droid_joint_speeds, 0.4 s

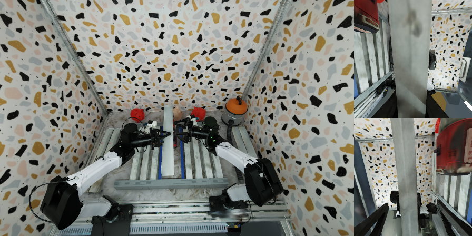R joints 19 78 45 28 -51 90, 313 -53 292, 32 95 -4, -7 -2 -100, 94. L joints -33 76 51 16 45 -83, 266 -7 300, 20 -97 -12, 3 -11 99, 33. Camera -144 -22 891, 67 -5 -74, -9 -100 -1

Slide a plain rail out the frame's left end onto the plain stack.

[0.00, 0.00, 0.00, -0.01, 0.01, 0.00, 0.00, 0.00, 0.00, 0.00, 0.00, 0.01, 0.00, 1.00]
